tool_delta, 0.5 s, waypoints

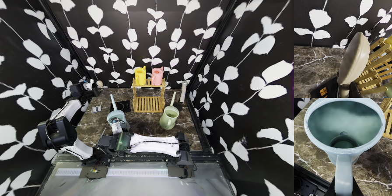R -175 581 197, -30 71 63, 92 4 39, 18. L -386 544 542, 54 30 78, 79 -50 -35, 15. Camera 799, 1 77 64, 100 -1 0

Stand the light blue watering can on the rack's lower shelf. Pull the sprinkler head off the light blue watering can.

R504592446480505521482 L500500500500500500485
